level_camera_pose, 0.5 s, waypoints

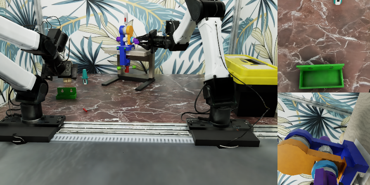R -1 115 1134, -89 -1 45, 11 97 24, 25. L -321 250 922, -6 65 76, 100 0 7, 94. Camera 354, 0 32 95, 100 0 0
R500529534411499545511597524025 L420562480494565576600500507094

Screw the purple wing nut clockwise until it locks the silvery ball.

R500529534410499544510597522044 L418574483493567574600500509095
